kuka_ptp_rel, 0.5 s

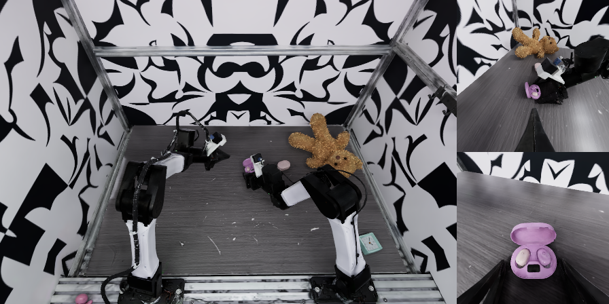R joints 31 126 55 43 5 2, 459 -49 12, 79 37 -48, 42 -91 0, 80. L joints -12 117 75 3 58 34, 452 67 133, 22 -91 -35, -97 -25 3, 0. Camera -115 73 879, 62 -1 -78, -1 -100 1

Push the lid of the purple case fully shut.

R: PTP_REL {A1 -0.03, A2 -0.08, A3 0.18, A4 -0.47, A5 -0.04, A6 0.26}
R: GRIP(65.5)
